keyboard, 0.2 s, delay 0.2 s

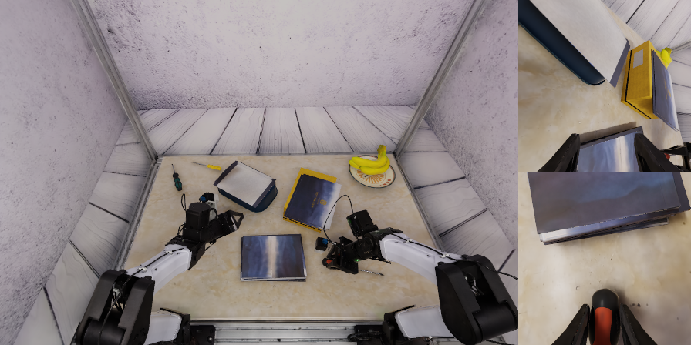R 226 851 350, -48 87 10, 20 0 98, 29. L -97 765 466, 55 51 66, 72 -69 -7, 49. Camera 880, -1 75 66, 100 2 0

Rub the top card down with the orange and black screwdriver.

R> x29 L> a20 f13 w14 k4 q5 l10
